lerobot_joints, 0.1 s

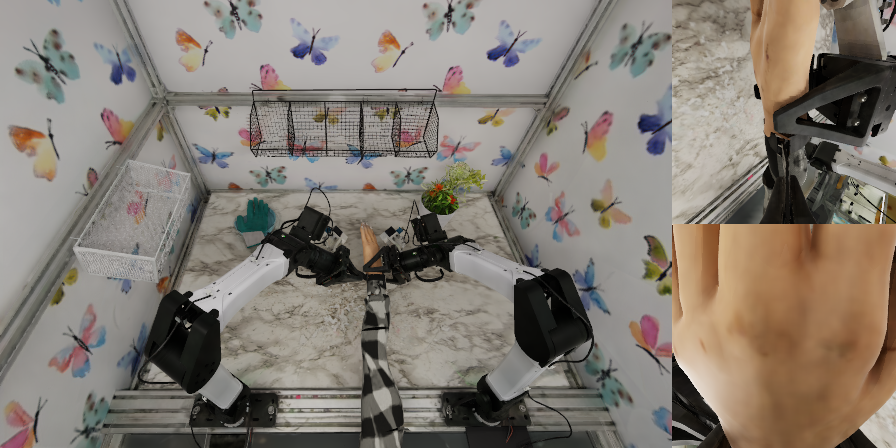R joints 22 98 64 -26 -55 34, 299 -39 154, -3 88 -48, 4 -48 -88, 61. L joints -32 90 72 -38 43 -45, 259 11 202, -2 -79 -62, -1 -62 79, 2. Camera -122 70 881, 63 -1 -78, -1 -100 1
{"right_j1.pos": 21.8, "right_j2.pos": 98.3, "right_j3.pos": 63.9, "right_j4.pos": -25.7, "right_j5.pos": -55.2, "right_j6.pos": 33.9, "right_grip.pos": 67, "left_j1.pos": -31.7, "left_j2.pos": 90.4, "left_j3.pos": 71.5, "left_j4.pos": -37.9, "left_j5.pos": 42.6, "left_j6.pos": -45.0, "left_grip.pos": 2}

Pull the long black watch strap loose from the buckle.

{"right_j1.pos": 21.2, "right_j2.pos": 99.3, "right_j3.pos": 62.7, "right_j4.pos": -26.2, "right_j5.pos": -52.7, "right_j6.pos": 33.6, "right_grip.pos": 23, "left_j1.pos": -35.2, "left_j2.pos": 94.8, "left_j3.pos": 84.1, "left_j4.pos": -51.8, "left_j5.pos": 33.7, "left_j6.pos": -45.5, "left_grip.pos": 0}
